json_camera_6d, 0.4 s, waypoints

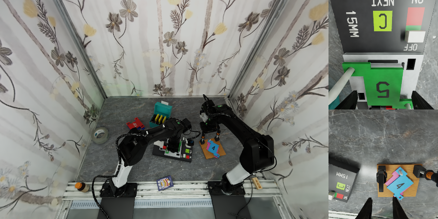R 269 143 861, -1 57 82, 98 -17 13, 29. L 63 236 874, 2 63 77, -19 76 -62, 79. Camera 908, 0 -63 -78
{"right": {"position": [0.269, 0.143, 0.861], "rotation": [-0.214, -0.806, 0.551, 0.977, -0.172, 0.128], "gripper": 0.029}, "left": {"position": [0.063, 0.236, 0.874], "rotation": [0.981, 0.135, -0.137, -0.191, 0.762, -0.619], "gripper": 0.079}}

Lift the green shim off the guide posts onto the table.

{"right": {"position": [0.269, 0.143, 0.861], "rotation": [-0.215, -0.806, 0.551, 0.977, -0.172, 0.129], "gripper": 0.030}, "left": {"position": [0.062, 0.242, 0.883], "rotation": [0.982, 0.143, -0.124, -0.190, 0.757, -0.625], "gripper": 0.078}}
